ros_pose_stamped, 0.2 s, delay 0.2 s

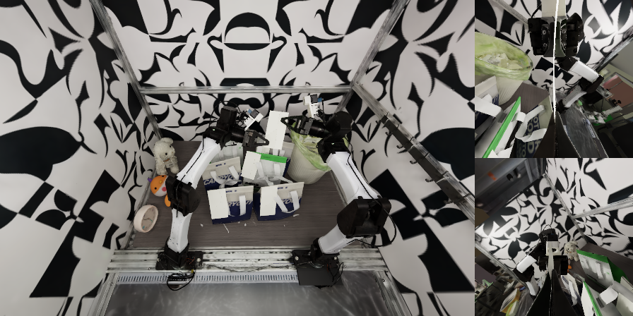R 401 -134 481, 28 96 10, 79 -16 -60, 0. L 356 -67 403, -27 -96 -10, -79 16 58, 0. Camera -118 61 893, 63 -2 -78, -1 -100 1
right_pose: {position: {x: 0.4011, y: -0.1341, z: 0.4810}, orientation: {x: -0.636, y: -0.213, z: -0.422, w: 0.611}}
right_gripper: {position: 0.0001}
left_pose: {position: {x: 0.3565, y: -0.0673, z: 0.4034}, orientation: {x: 0.609, y: -0.425, z: 0.219, w: 0.633}}
left_gripper: {position: 0.0002}

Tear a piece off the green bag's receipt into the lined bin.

right_pose: {position: {x: 0.4016, y: -0.1369, z: 0.4889}, orientation: {x: -0.631, y: -0.211, z: -0.434, w: 0.608}}
right_gripper: {position: 0.0000}
left_pose: {position: {x: 0.3548, y: -0.0673, z: 0.4051}, orientation: {x: 0.605, y: -0.429, z: 0.220, w: 0.634}}
left_gripper: {position: 0.0000}
